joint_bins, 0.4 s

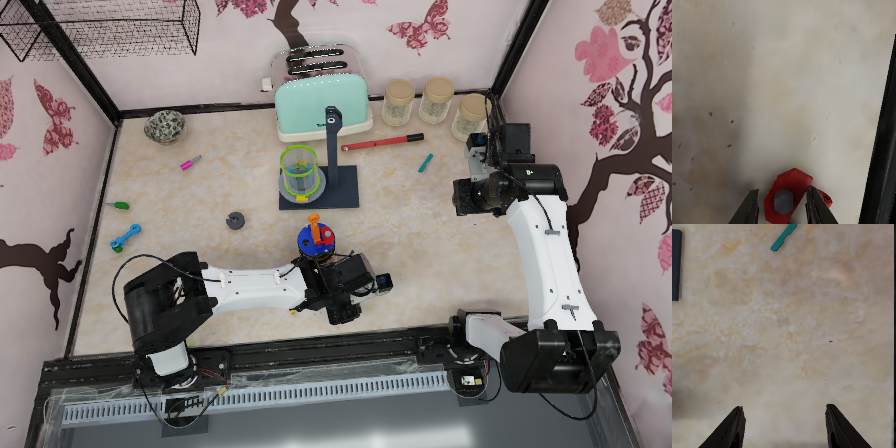R joints -5 66 66 -66 -3 -7, 257 -328 215, 43 0 -90, 2 -100 1, 53. L joints -71 105 62 -24 3 8, 111 -75 28, 8 -36 -93, -99 -15 -2, 28. Camera -133 -28 915, 45 -3 -89, -8 -100 -1

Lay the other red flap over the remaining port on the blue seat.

128 128 128 128 128 128 141 128 128 128 128 128 128 75
